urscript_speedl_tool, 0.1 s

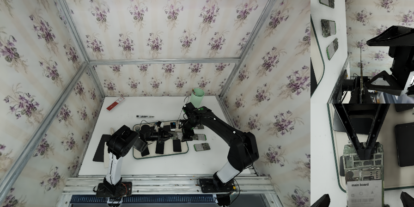R 163 757 404, -36 93 -3, -4 2 100, 90. L 99 777 401, 100 2 4, 2 -100 4, 3. Camera 899, -1 75 67, 100 1 0

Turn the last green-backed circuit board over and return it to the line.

speedl(in_tool([0.000, 0.000, 0.000, 0.00, 0.00, 0.00]), a=5) # right
rq_move(0) # right
speedl(in_tool([0.000, 0.000, 0.000, 0.00, 0.00, 0.00]), a=5) # left
rq_move(255) # left
